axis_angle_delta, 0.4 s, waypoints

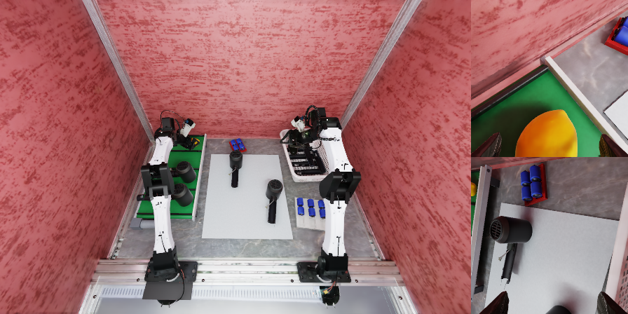R 528 -205 205, 31 59 -74, 22 -81 -55, 67. L 638 298 109, 60 -47 -65, -60 -80 2, 76. Camera -119 57 893, 63 0 -78, 0 -100 1

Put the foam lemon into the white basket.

right position: -1.9 11.6 -0.6; rotation: 0.86 0.12 0.49 35.7; gripper: 9.1
left position: 0.5 0.0 -1.4; rotation: 0.71 0.41 0.57 0.7; gripper: 4.0
